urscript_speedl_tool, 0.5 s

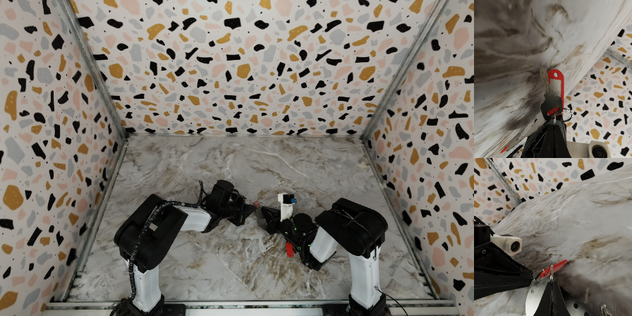R 122 833 449, -63 23 75, 74 47 48, 2. L 79 824 451, 77 53 36, 19 -72 67, 2. Camera 875, 2 77 64, 100 -2 0

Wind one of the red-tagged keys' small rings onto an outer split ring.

speedl(in_tool([-0.004, 0.002, 0.000, -0.01, -0.01, 0.00]), a=5) # right
rq_move(255) # right
speedl(in_tool([0.000, 0.000, 0.000, 0.00, 0.00, 0.00]), a=5) # left
rq_move(255) # left
